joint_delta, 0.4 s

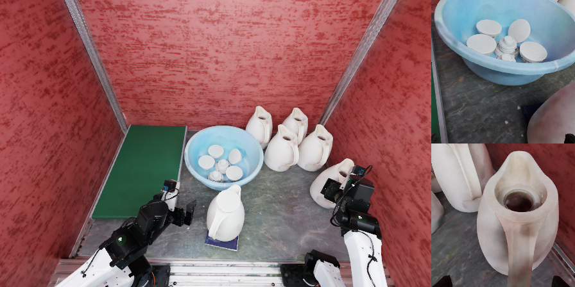R joints -20 42 40 -31 10 6, 245 -424 218, 72 -44 -54, -52 -85 0, 69. L joints -44 30 28 -24 -15 -18, 208 158 198, 80 -42 -43, -40 -90 15, 90. Camera -125 66 867, 67 -3 -74, -2 -100 3

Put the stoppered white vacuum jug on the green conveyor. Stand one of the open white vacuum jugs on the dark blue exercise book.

R424538515458434477499 L266497584364383388498
